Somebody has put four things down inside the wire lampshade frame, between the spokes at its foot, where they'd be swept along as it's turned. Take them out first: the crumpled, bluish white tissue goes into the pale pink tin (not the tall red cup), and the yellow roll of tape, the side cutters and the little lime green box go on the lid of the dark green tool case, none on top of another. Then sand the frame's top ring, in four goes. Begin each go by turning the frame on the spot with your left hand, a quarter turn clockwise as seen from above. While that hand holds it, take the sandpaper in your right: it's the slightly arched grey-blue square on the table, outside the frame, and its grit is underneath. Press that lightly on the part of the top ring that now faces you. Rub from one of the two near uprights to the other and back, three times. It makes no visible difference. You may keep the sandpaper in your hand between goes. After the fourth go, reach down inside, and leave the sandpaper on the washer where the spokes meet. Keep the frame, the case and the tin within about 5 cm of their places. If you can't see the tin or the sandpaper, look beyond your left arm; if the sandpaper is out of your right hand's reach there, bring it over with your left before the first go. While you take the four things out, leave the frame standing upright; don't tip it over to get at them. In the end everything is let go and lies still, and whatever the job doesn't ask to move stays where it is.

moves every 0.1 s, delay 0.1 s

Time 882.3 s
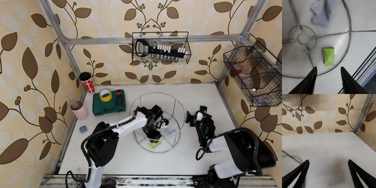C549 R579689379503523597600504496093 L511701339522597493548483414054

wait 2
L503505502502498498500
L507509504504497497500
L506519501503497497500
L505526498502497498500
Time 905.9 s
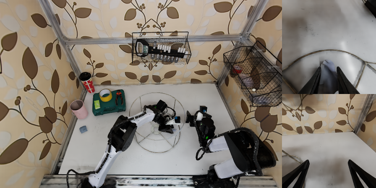C549 R579689379503523597600504496093 L543713357566572479476494403035

L500498499500500500495
L499494500500500500507
L498491500
L496484501
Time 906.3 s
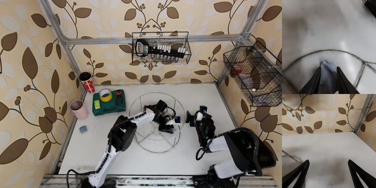C549 R579689379503523597600504496093 L543713357566572479476494403035

L494477501
L495478501
L497478501
L500478503502501498500
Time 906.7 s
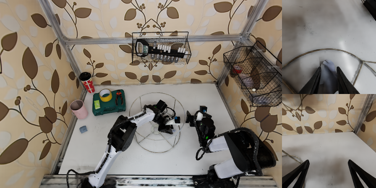C549 R579689379503523597600504496093 L542713356564573477476491403035

L500478503503501497500
L501479504503501497500
L500480504503501497500
L501482504502500497500
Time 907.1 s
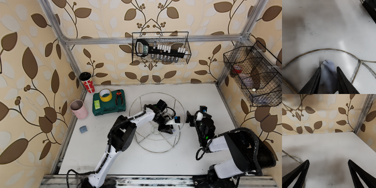C549 R579689379503523597600504496093 L542712356564573477476491403035

L501485504502500497500
L500491503
L500498501
L500502500
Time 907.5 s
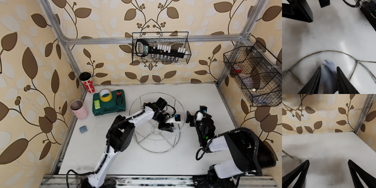C549 R579689379503523597600504496093 L542707357566572479475494403034

L500503500
L500503500
L500503500
L500503500
L500503500
L500503500
L500503500
L500503500
L500503500
L500503499
L500503499
L499503499
L499503499
L499503499
L496497500
L492490501500499502500
L480480503501498505500
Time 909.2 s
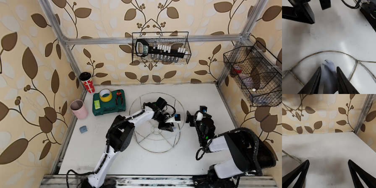C549 R579689379503523597600504496093 L542706357566572479475494403034

L470469504503497508500
L458453506506495510500
L450442508509494511500
L443440505510493512500
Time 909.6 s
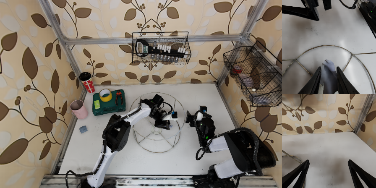C549 R579689379503523597600504496093 L534699359563575482479494402034

L438446502508493514500
L435454499506493516500
L435459498505494517500
L435458499506494518500
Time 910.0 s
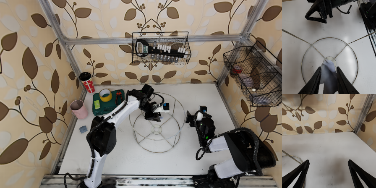C549 R579689379503523597600504496093 L518680361558581493487501401034

L436452500507494517500
L434449502508495517500
L432451502508495517500
L436462501507495516500
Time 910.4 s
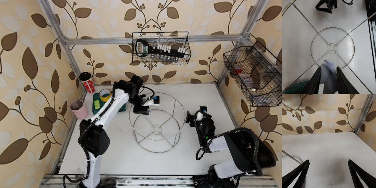C549 R579689379503523597600504496093 L499663366547588506494509401034

L440474499505496516500
L445480499504497515500
L460485498503499512500
L460491501503498512500
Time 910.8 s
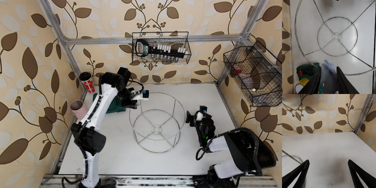C549 R579689379503523597600504496093 L485655368538591513498515401034

L458497503502498512500
L452498507503497513500
L461497507503498511500
L461500507503498511500
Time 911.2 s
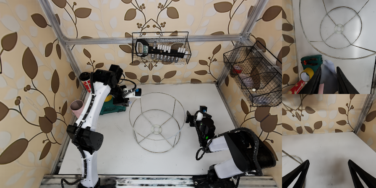C549 R579689379503523597600504496093 L473653371531593517500518402034

L459501507503498512500
L453502510504497512500
L460501508503498511500
L461503508503498511500
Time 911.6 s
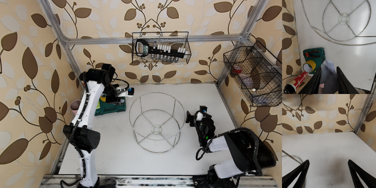C549 R579689379503523597600504496093 L462654374524595521502521402034

L460505508503499511500
L454507511503498512500
L461506508502498511500
L462505509503498511500
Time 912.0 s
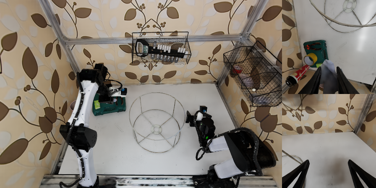C549 R579689379503523597600504496093 L450656377516596523503523403034

L461508509502498511500
L455511511502497512500
L460508509502497511500
L461509510502497511500
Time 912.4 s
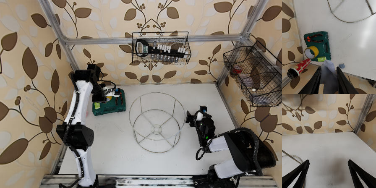C549 R579689379503523597600504496093 L439658380509596526504526403034

L461510511502498512500
L455513512502497512500
L461511510501497511500
L461513510500497511500
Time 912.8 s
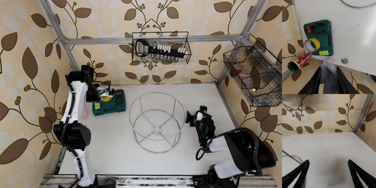C549 R579689379503523597600504496093 L428660383501596529505529404034

L461514512500498512500
L455519514499497512500
L461518511499497511500
L461518510499497511500
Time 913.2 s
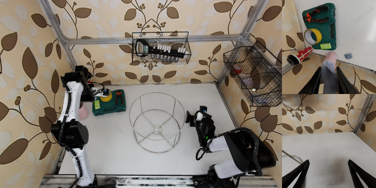C549 R579689379503523597600504496093 L417662387493595531506531405033

L460517511499497511500
L455518513499497512500
L461517510499497510500
L460515511499497511500
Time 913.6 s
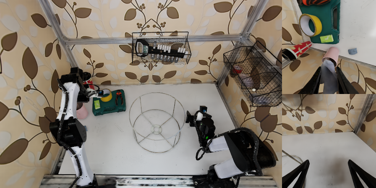C549 R579689379503523597600504496093 L406667389486594531507532405033

L460512512500497511500
L455515513500496512500
L462514510500496510500
L463512509500497510500
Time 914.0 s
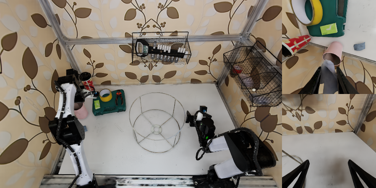C549 R579689379503523597600504496093 L396671393479593531507533406033

L466510509500497510500
L467512510499497509500
L468512509499497509500
L474509506499497508500
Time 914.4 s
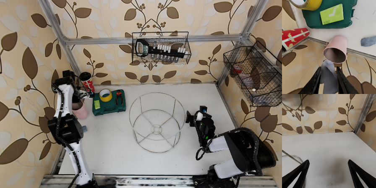C549 R579689379503523597600504496093 L387674395474591532508535407033

L478507504499497507500
L481506504499498506500
L483507504499498505500
L483508503498497504500
